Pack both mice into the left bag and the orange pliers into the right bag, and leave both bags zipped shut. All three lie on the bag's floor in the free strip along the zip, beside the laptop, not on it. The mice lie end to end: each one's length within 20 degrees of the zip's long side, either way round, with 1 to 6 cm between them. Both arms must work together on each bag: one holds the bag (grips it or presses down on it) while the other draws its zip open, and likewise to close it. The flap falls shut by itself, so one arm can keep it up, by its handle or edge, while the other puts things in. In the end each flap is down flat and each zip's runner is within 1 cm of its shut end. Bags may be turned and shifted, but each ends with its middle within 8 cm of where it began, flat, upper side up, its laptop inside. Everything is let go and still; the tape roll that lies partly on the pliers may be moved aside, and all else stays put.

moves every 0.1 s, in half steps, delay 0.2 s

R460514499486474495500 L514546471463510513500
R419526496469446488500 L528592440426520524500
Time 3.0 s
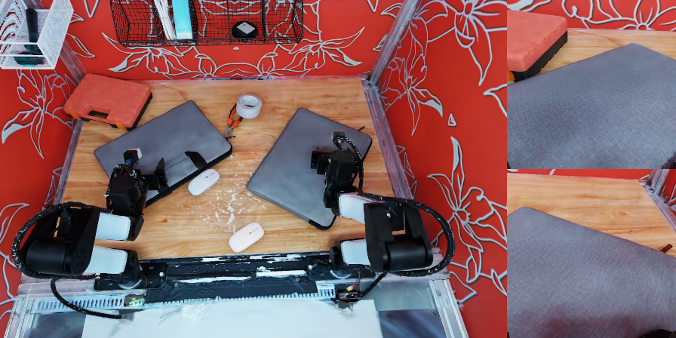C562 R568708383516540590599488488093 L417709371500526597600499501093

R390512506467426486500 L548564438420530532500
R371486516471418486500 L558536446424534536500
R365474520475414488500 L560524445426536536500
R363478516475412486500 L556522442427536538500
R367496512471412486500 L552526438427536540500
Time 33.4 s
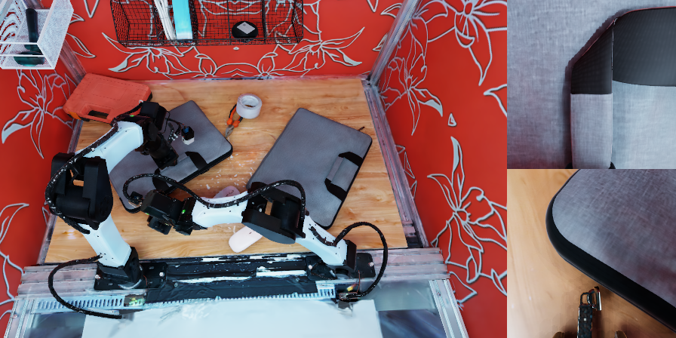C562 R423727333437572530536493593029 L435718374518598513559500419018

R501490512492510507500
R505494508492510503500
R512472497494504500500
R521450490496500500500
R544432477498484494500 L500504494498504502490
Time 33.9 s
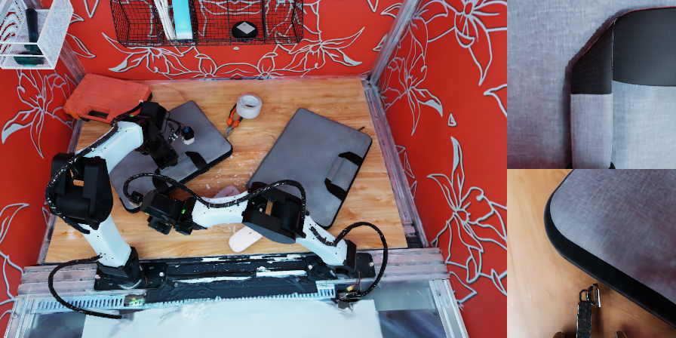C562 R424727333438573530537494593029 L435718374518598513559500419018

R558412466500472494500 L499506486494504502490
R586412464501454486512 L496490478490504503490
R610426468503444480512 L494476470486504503490
R634448472502438472516 L490444471486504503490
R648466473501434466510 L488410475486504503490
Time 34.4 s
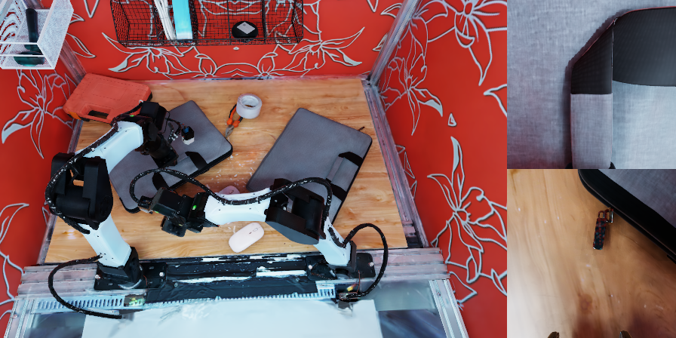C562 R439719326446582519522492597037 L435718374518598513559500419018

R652470469499430466515 L485378481486506503490
R652470465499428466510 L479364486488506501490
R648466465500428468515 L474366496490506501490
R644466467500430468510 L470374500492506501490
R630470470498438472513 L469392508494506500490
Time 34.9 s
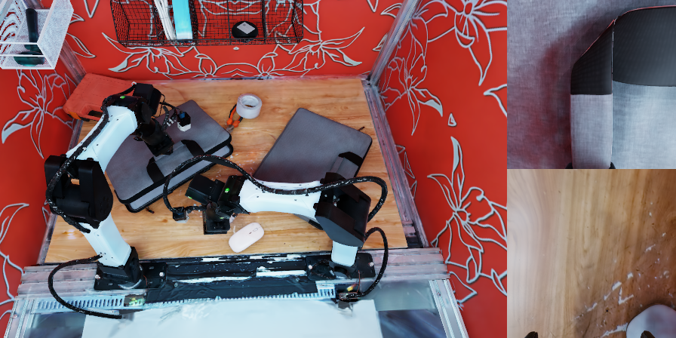C562 R472713321466594500482493598062 L434701377517598511559499420018

R618474475498444474509 L469404512496506500490
R589478481499458482509 L475424514500506500490
R565480487499468490505 L479438514504506500490
R532486494500482498500 L486460503504506498490
R510490501500490502500 L492470497502506498490
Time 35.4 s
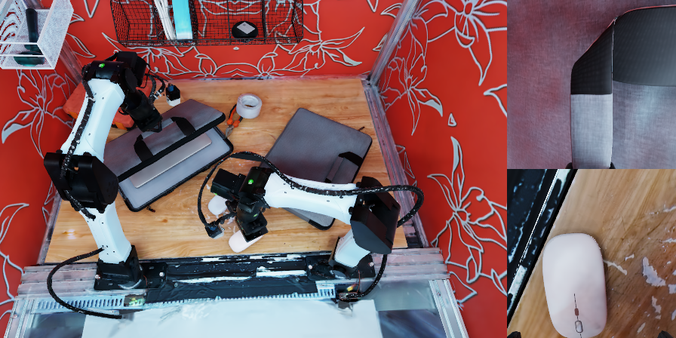C562 R496708316486599491449501586080 L430684385516598512560500420018

R494492504500496504500 L493478492502506498490
R488492507500500506500 L493478492502506498490
R487492509502502506500 L493480492502506498490
R485492509503502508500 L493480492504506498490
R485492509503502508500 L495480492504506498490
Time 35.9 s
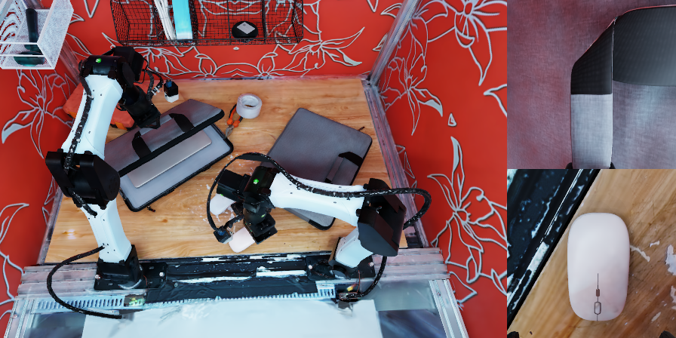C562 R500708315490599489444503582081 L429682386516598512560500420018

R485492509503502508500 L497484492502506498490
R486492507502500506500 L497484492502506498490
R488494505 L500486494
R490494503 L504490494
R492494503 L506492496
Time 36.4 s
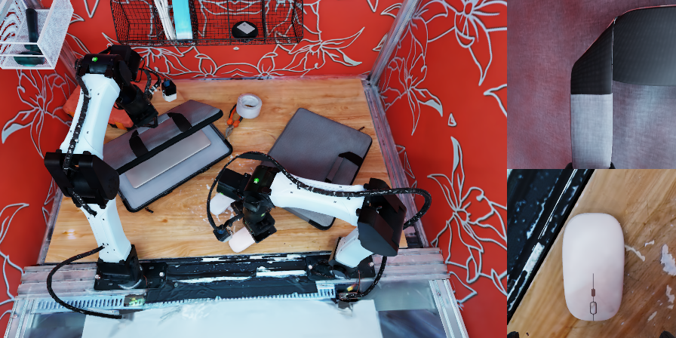C562 R500708316488599490444502583081 L427681385516598513559501419018

R494496500 L508494497
L508494497
L506494498
L506494498
L506494498
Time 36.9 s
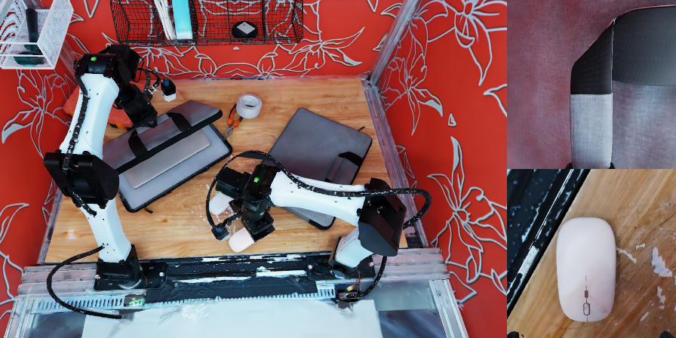C562 R498707316487599491444500583081 L427680385516598513559501419018

L506494498
L506494498
L506494498
L506494498
L506494498
R486524503500500506500 L506494498
R470546504505500514500 L506494498
R476576498503500510500 L504496498
R489598489500500502500 L504496500
R495596484498500496500 L504496500
R497586484 L504496500
R499566488498502496500 L502496500
